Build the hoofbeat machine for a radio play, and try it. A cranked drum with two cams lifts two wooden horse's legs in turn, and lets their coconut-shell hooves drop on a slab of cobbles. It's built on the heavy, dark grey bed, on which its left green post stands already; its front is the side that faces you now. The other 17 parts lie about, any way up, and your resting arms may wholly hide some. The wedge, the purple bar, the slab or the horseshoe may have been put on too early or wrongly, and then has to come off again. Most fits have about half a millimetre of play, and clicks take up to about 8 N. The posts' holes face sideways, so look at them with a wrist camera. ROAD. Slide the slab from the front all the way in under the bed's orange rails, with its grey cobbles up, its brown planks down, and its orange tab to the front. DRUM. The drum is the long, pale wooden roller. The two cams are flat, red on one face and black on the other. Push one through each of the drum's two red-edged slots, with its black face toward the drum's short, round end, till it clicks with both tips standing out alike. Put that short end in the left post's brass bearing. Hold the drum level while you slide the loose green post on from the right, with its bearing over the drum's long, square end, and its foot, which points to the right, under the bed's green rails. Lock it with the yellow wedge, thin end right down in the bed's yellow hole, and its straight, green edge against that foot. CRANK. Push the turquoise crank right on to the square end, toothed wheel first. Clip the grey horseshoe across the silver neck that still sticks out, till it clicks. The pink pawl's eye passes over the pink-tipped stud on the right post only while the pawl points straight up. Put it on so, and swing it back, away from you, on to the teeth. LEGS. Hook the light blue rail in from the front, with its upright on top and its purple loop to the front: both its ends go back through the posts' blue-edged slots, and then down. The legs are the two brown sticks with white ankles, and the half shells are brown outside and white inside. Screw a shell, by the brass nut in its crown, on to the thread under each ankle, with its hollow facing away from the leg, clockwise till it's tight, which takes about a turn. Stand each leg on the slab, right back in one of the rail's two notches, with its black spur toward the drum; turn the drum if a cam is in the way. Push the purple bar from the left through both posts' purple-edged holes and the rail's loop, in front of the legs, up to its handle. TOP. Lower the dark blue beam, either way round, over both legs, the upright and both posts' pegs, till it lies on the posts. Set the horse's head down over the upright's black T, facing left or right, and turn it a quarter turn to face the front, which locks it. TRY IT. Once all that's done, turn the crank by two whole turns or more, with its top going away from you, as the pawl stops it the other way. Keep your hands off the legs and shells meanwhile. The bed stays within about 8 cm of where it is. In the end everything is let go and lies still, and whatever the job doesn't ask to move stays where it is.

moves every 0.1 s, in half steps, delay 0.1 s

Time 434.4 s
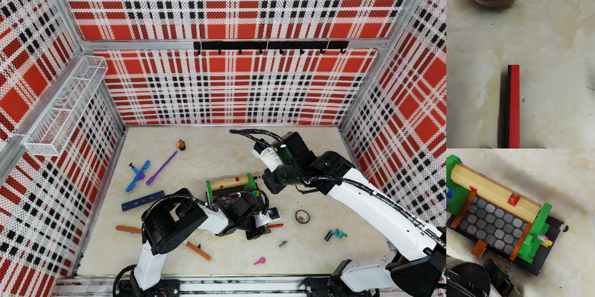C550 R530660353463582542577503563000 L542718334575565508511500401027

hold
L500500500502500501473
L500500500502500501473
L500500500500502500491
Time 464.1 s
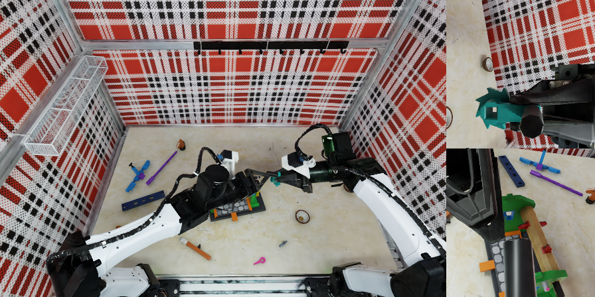C550 R535654351413548516510485598014 L527648346585525547537409483054

L543468525507498488500
L530456520508496486479
L519454516508496486479
R498496496 L510460511506496490489
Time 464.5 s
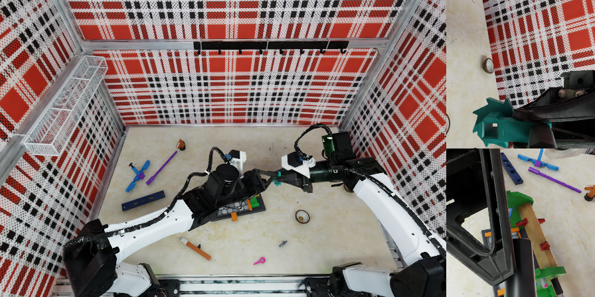C550 R536655352414549517510485598014 L532649348586523546535408482034

R498496496 L505470512504496493500
R498496496 L505470512504496493500
R498496496 L505470512504496493500
R498496496 L507474509504498493500
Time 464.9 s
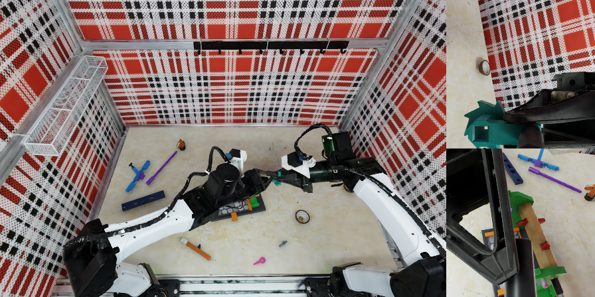C550 R536655352414549517510485598014 L533648349585523547535408482034

R498498496 L504480505503498495500
R499498497 L503488502
L502492501
L502496501
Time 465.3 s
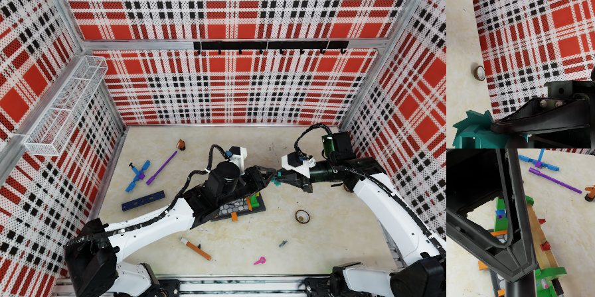C550 R536655351414548516510485598014 L533645350585521549533408481034

L501498498
hold
hold
hold
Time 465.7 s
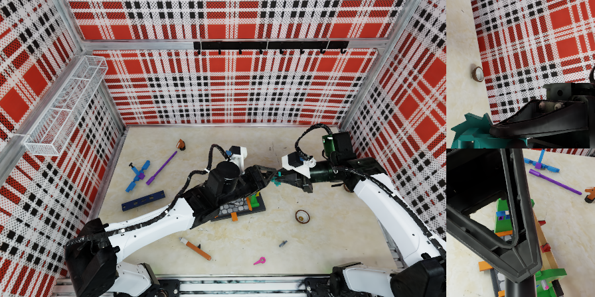C550 R536654351414548516510484598014 L533645350585520549533407481034

hold
L501500498500502500466
L501500498500502500466
L501500498500502500485
L500500500500500500485
